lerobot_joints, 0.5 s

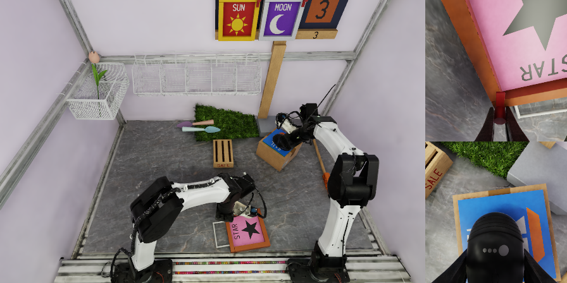R joints 0 116 100 -50 -17 -32, 488 -267 130, 39 28 -88, 57 -82 -1, 61. L joints -62 109 75 -54 -4 43, 195 14 41, 5 1 -100, -98 19 -5, 13. Camera -117 64 877, 63 -1 -77, -1 -100 0
{"right_j1.pos": 0.2, "right_j2.pos": 116.4, "right_j3.pos": 100.3, "right_j4.pos": -49.6, "right_j5.pos": -16.9, "right_j6.pos": -32.3, "right_grip.pos": 67, "left_j1.pos": -62.2, "left_j2.pos": 108.8, "left_j3.pos": 75.2, "left_j4.pos": -54.4, "left_j5.pos": -4.0, "left_j6.pos": 43.0, "left_grip.pos": 14}

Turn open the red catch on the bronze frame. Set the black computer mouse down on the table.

{"right_j1.pos": -1.0, "right_j2.pos": 95.1, "right_j3.pos": 78.4, "right_j4.pos": -47.8, "right_j5.pos": -17.4, "right_j6.pos": -33.3, "right_grip.pos": 49, "left_j1.pos": -62.3, "left_j2.pos": 108.9, "left_j3.pos": 75.3, "left_j4.pos": -54.6, "left_j5.pos": -4.2, "left_j6.pos": 81.6, "left_grip.pos": 0}
